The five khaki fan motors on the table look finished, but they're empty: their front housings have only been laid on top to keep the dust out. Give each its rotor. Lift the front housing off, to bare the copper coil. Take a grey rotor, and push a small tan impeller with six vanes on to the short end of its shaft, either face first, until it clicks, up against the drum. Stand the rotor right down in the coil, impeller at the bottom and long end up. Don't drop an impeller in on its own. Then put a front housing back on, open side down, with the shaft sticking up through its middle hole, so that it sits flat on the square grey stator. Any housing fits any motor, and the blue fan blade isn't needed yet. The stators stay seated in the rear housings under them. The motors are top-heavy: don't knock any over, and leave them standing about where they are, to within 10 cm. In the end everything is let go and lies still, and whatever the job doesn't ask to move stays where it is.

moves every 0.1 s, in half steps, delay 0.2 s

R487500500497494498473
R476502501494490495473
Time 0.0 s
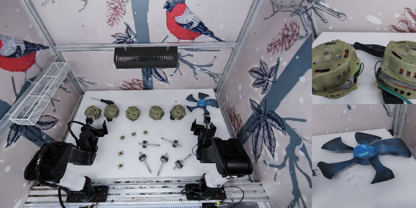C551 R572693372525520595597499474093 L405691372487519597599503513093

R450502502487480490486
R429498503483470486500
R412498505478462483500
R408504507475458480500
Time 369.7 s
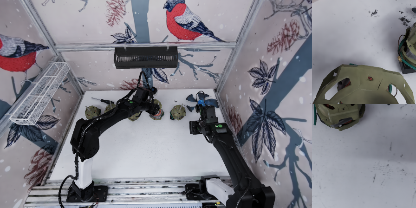C551 R554676353495581558600500508064 L495679394544569557580498440080

L500514503
L500516500
L498518499
L498518499
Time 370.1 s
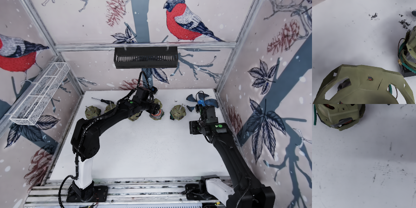C551 R554676353495581558600500508064 L495679395545568558580498440080

L498516499
L497516498
L497516498
L498510499
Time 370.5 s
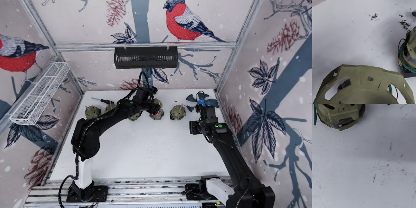C551 R554676353495581558600500508064 L495679395545568558580498440080

hold
hold
hold
hold
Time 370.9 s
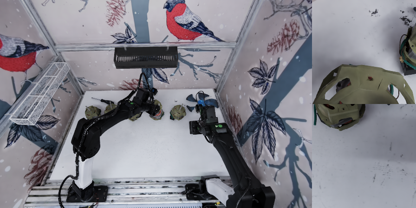C551 R554676353495581558600500508064 L495681394545569558580498440080

L500502500
L500506500
L502512501
L503516500
L502516501
L502518501
L503520500500502500490
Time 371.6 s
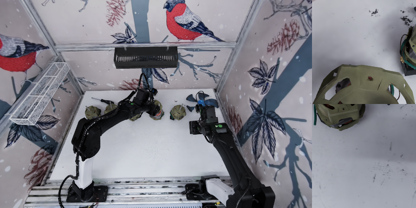C551 R554676353495581558600500508064 L495682395545568558580498440080

L504520501
L504520501
L504520501
L504516501
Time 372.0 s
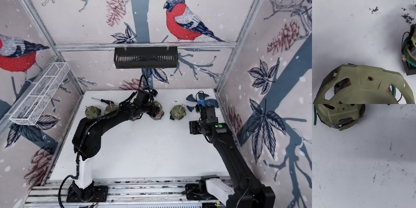C551 R554676353495581558600500508064 L495685395545568558580498440080

L504516501
L504518501
L506518499
L506520499
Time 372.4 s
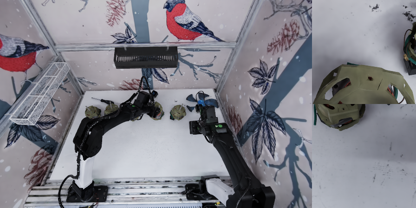C551 R554676353495581558600500508064 L496688395545568558580498440080

L507520501
L507518501
L506518499
L506518499
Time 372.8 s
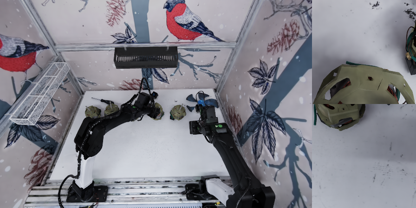C551 R554676353495581558600500508064 L496690395545568558580498440080

L506516499
L507518501
L506520499
L507520498
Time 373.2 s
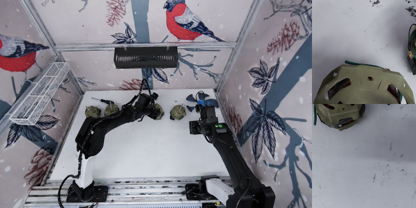C551 R554676353495581558600500508064 L496693396545568558580498440080

L507520498
L506518499
L506516499
L506516499
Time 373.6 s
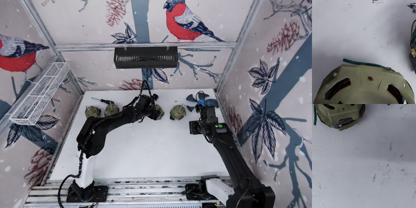C551 R554676353495581558600500508064 L496696396545568558580498440080

L504514498
L504510498
L504508498
L504504498
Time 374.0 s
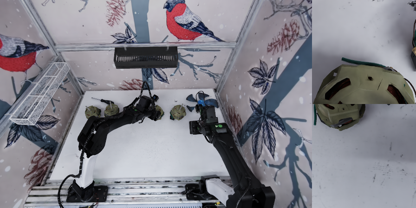C551 R554676353495581558600500508064 L497698396545568558580498440080

L504504498
L502504497
L502504497
L502504497
L502504497
L502504497
L501504498
L501504498
L501504498
L501504498
L500504497
L500504497
L500504497
hold
L500504497
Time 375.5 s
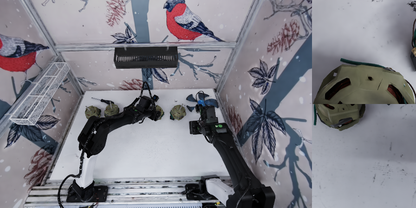C551 R554676353495581558600500508064 L497698396545568558580498440080

L500504497
L500504497
L498504499
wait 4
L498504499500500500514
L498504499500500500513
L500502500500500500510
L499492504
L498478506
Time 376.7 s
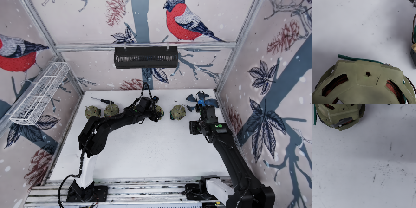C551 R554676353495581558600500508064 L497700395545569557580498439091

L498466506
L495446503
L492426501
L480400487
L468376472505498497500
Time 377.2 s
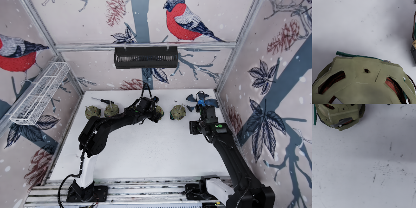C551 R554676353495581558600500508064 L497700395544570556580498439091

L455356454507500495500
L443360440507500495500
L436392429
L435424428
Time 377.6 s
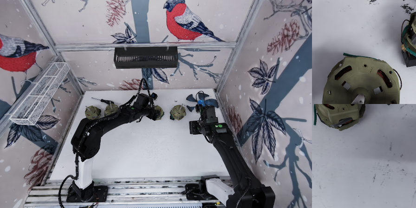C551 R554676353495581558600500508064 L494686391545568557580498440091

L440446434
L443458437
L446460442
L451462446
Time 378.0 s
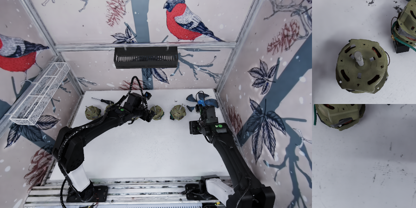C551 R554676353495581558600500508064 L486676380545568558580498440091

L458462457
L464466464
L473472473
L476474476
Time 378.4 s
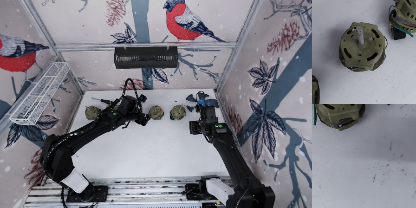C551 R554676353495581558600500508064 L480673373545569557580498440091

L476474479
L476474476
L476472476
L477472477
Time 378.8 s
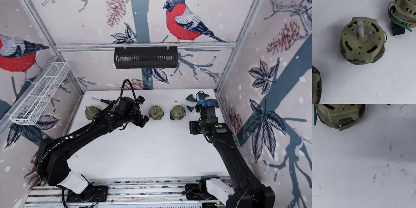C551 R554676353495581558600500508064 L478672370545569557580498440091

L478472480
L481476482
L483478486
L486480489
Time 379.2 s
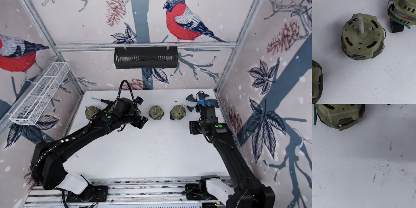C551 R554676353495581558600500508064 L476671368545569557580498440091

L486480492
L486478492
L488478493
L491480493
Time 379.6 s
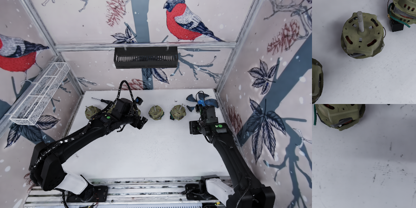C551 R554676353495581558600500508064 L475671367545569557580498440091

L497488495
hold
hold
hold
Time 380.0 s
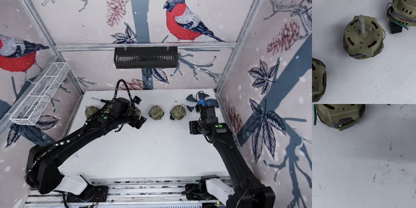C551 R554676353495581558600500508064 L474668366546567558580498439091

hold
hold
hold
hold
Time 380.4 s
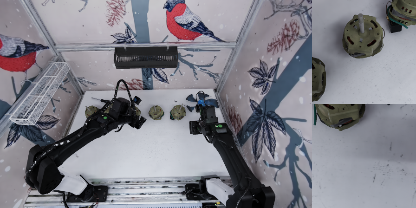C551 R554676353495581558600500508064 L474668366546568558579498439091

hold
hold
hold
hold
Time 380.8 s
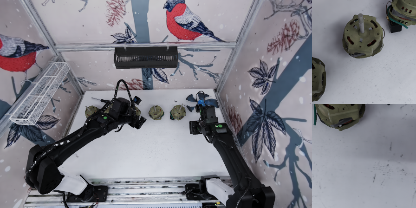C551 R554676353495581558600500508064 L474668366546568558579498439091

hold
hold
hold
hold
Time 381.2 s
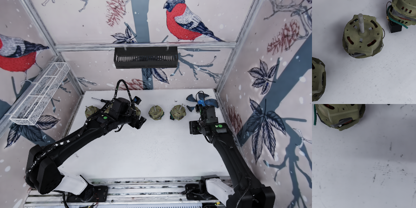C551 R554676353495581558600500508064 L474668366546568558579498439091

done
